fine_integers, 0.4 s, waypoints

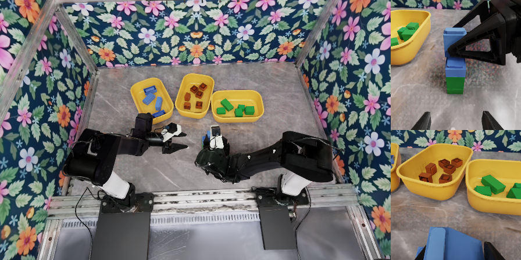R 240 -45 100, 94 6 -34, 7 -100 0, 49. L 232 78 88, 6 -94 -33, -100 -7 0, 50. Camera -156 36 896, 48 -1 -88, -4 -100 -1
23970,-4471,10008,-25370,-921,-17868,4885,23190,7842,8841,15110,-14124,10723,4983

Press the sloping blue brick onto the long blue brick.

23738,-4237,10198,-25303,-1022,-17842,528,23215,7851,8821,15130,-14127,10728,5044
